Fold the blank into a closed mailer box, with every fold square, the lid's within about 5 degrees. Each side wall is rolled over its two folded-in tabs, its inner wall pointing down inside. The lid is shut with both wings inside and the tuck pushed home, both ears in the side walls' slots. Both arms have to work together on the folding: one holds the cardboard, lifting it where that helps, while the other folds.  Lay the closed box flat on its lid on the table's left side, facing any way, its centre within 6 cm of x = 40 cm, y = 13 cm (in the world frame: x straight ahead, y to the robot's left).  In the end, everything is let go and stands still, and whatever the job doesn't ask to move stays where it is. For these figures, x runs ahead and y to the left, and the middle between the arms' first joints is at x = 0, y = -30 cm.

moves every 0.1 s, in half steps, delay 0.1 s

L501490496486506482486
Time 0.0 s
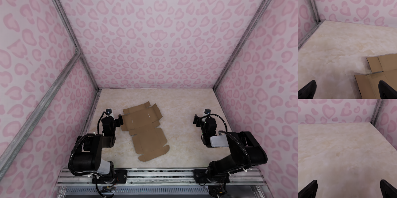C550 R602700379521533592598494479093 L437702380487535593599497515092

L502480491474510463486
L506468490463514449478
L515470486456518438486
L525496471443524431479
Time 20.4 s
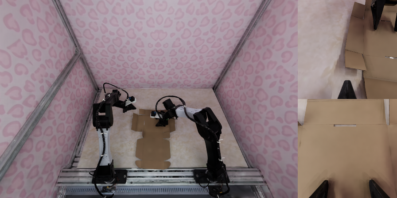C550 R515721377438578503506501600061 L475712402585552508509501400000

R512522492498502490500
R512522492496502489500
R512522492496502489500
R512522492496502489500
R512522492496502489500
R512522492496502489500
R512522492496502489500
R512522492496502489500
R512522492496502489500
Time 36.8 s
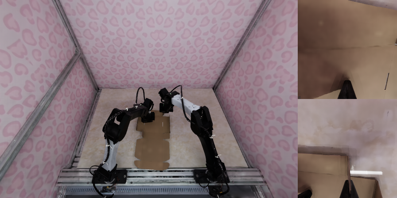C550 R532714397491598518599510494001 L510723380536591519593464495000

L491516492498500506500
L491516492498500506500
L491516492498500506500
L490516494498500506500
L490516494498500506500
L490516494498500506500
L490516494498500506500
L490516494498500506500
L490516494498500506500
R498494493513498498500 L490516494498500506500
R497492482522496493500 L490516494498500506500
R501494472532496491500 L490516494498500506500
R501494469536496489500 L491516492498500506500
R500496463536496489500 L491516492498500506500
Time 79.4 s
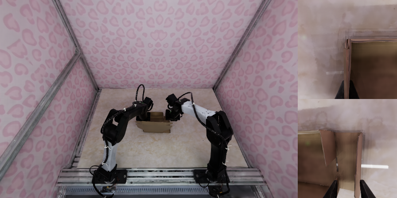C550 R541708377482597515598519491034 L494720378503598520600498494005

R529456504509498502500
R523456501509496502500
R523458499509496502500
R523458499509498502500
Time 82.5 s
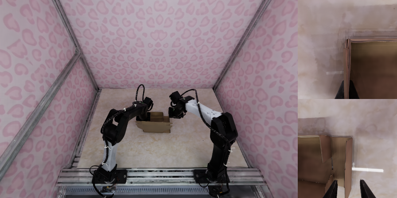C550 R541703379486597520599515497034 L494720378503598520600498494005

R511548488495506485495
R518544492496506489500
R518546492497506492500
R516550490494506492500
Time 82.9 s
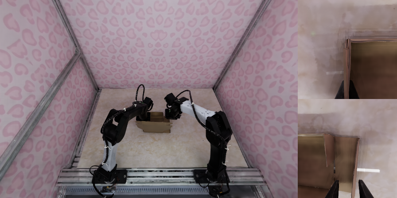C550 R540707378490597520599511497030 L494720378503598520600498494005

R515548492495504493500
R515548492495504493500
R515546489495504493500
R515540492495504493500
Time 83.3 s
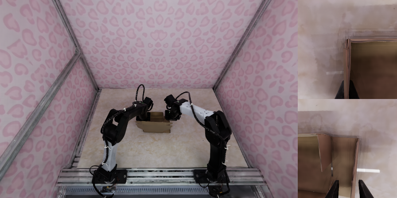C550 R540710378490597520599511497030 L494720378503598520600498494005

R515534492495504493495
R518530492495504493495
R521530489494504492490
R522530487494504492490
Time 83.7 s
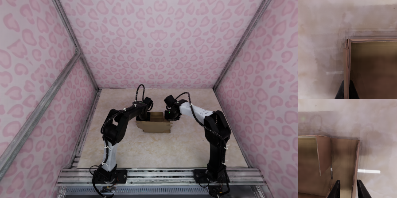C550 R540711379489597520599511497022 L494720378503598520600498494005

R520530486494504492490
R520530486494504492491
R519528487494504492493
R518526486495504493495
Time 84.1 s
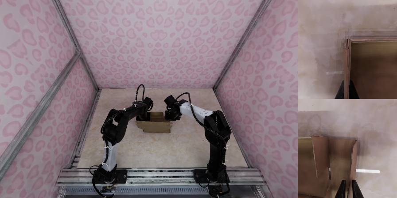C550 R541712379490597520599511496007 L494720378503598520600498494005

R516526488495504493495
R513522488494502495495
R506516490494500498500
R502516491
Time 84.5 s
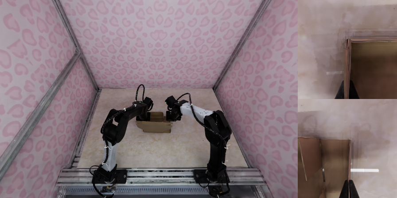C550 R544713379494598520599508493001 L494720378503598520600498494005

R497514492
R495514493
R495512493497498500505
R495512493
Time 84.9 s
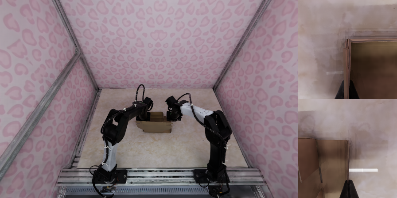C550 R545713379494598520600507493001 L494720378503598520600498494005

R495510493
R495510493
R495512493
R495510493
R495510493
R495510493
R495510493
R492488493
R488464492495498496500
R473446495
R457428497
R440426495
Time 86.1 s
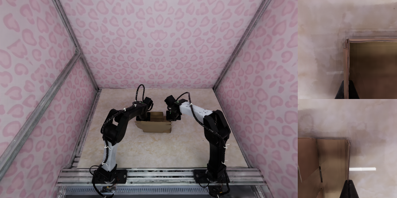C550 R544710379499598518600502493001 L494720378503598520600498494005

R423430496499498507500
R409446497501498511500
R399462497501498511500
R415474497501498514514
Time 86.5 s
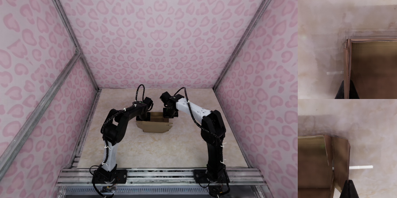C550 R537702379502598518600499493001 L494720378503598521600498494005

R432482496501498514507
R460488494498500511506
R489476504500504506500
R490450505501504514510
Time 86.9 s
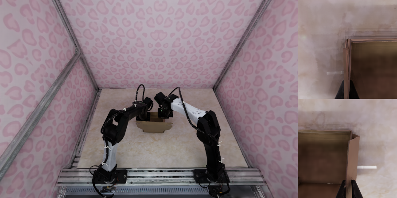C550 R529702378497598518600503496010 L494720378503598521600498494005

R492428506501504520509
R500428506503504518505
R512432505504504514500
R530442502505504510511
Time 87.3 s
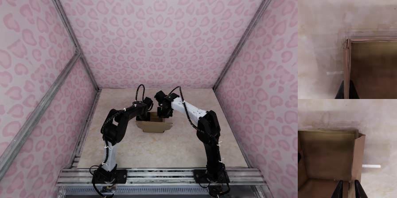C550 R527700378492599515600509496018 L494720378503598521600498494005

R538446499508502507511
R542450497508500507506
R535454499509498505500
R527456503510498506500
